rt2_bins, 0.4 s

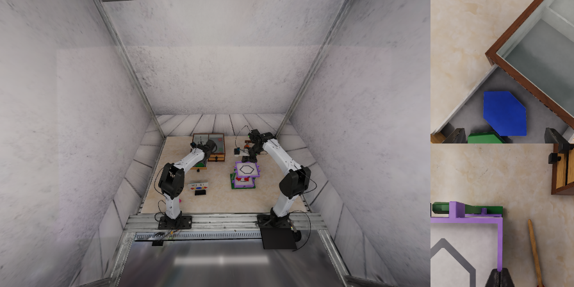R 320 -135 208, -1 41 -91, 100 2 -1, 4. L 400 185 140, 45 38 -81, 65 -76 0, 69. Camera -117 59 902, 65 -1 -76, -1 -100 0

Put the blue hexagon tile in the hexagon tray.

0 127 127 121 130 127 128 255 128 128 128 128 128 128 54
